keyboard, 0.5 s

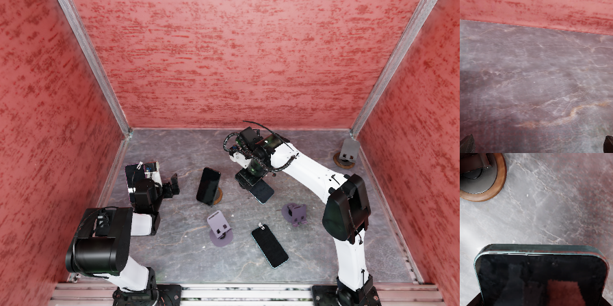R 74 736 477, -15 97 20, 70 -4 71, 72. L -255 777 511, 1 35 94, 99 -10 2, 95. Camera 881, 0 78 63, 100 0 0

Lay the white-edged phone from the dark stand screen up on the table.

R> d11 f55 w34 k4 q2 l4 x26
